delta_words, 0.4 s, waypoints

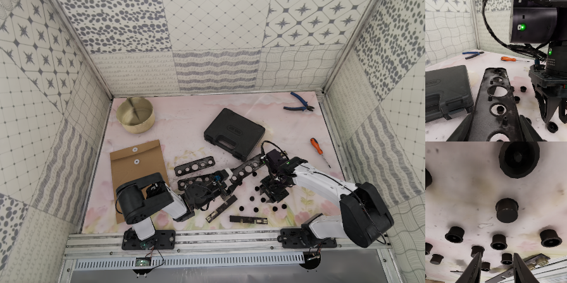R 194 937 291, -26 96 -12, 58 6 -81, 35. L 68 852 345, 82 8 57, 57 4 -82, 49. Camera 977, -2 86 51, 100 2 0

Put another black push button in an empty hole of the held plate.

R left 1 down 7 away 1 tipnear 1 open 1 L close 23
